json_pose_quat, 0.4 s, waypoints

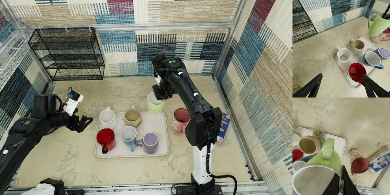R 381 -167 210, 19 3 -98, 23 -97 1, 7. L 285 198 228, 60 -44 -67, -58 -82 2, 93. Camera -152 -79 870, 63 -1 -77, -3 -100 -2
{"right": {"position": [0.381, -0.167, 0.210], "rotation": [0.005, -0.989, -0.116, -0.095], "gripper": 0.007}, "left": {"position": [0.285, 0.198, 0.228], "rotation": [0.130, 0.872, -0.274, 0.385], "gripper": 0.093}}

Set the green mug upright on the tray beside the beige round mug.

{"right": {"position": [0.375, -0.169, 0.208], "rotation": [0.006, -0.989, -0.119, -0.082], "gripper": 0.000}, "left": {"position": [0.285, 0.199, 0.227], "rotation": [0.130, 0.874, -0.272, 0.382], "gripper": 0.094}}
